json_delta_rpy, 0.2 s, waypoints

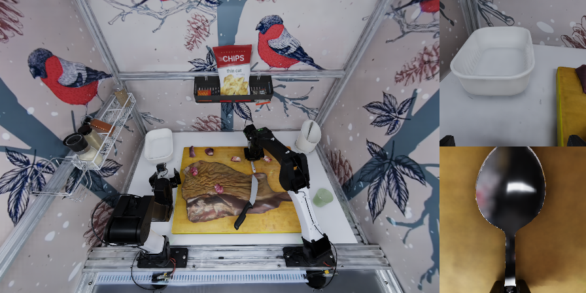R 475 -119 39, 12 1 -99, 7 -100 0, 10. L 357 340 106, 94 25 -24, 25 -97 -3, 85. Camera -126 62 876, 65 0 -76, -1 -100 -1

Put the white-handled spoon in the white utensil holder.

{"right": {"position": {"x": -1.4, "y": -0.3, "z": 2.0}, "rotation": {"roll": 0.0, "pitch": 0.3, "yaw": 0.1}, "grip": 0.00}, "left": {"position": {"x": 0.1, "y": 0.0, "z": 0.2}}}
